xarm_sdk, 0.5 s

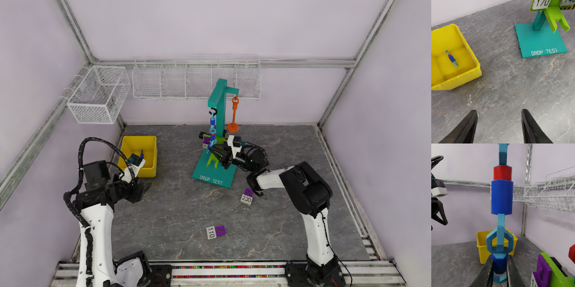R 410 59 225, 30 92 26, 95 -31 2, 15. L 268 315 205, 64 -30 -70, -44 -90 -2, 52. Camera -102 56 877, 63 -1 -77, -1 -100 1
right.set_servo_cartesian([409.6, 58.8, 224.6, 5.2, -75.0, -113.3])
right.set_gripper_position(140)
left.set_servo_cartesian([267.5, 314.7, 205.1, -178.5, -45.2, -27.4])
left.set_gripper_position(481)

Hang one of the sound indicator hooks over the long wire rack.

right.set_servo_cartesian([415.4, 71.2, 236.9, 4.0, -74.8, -112.9])
right.set_gripper_position(1)
left.set_servo_cartesian([267.5, 314.5, 205.1, -178.5, -45.2, -27.3])
left.set_gripper_position(475)
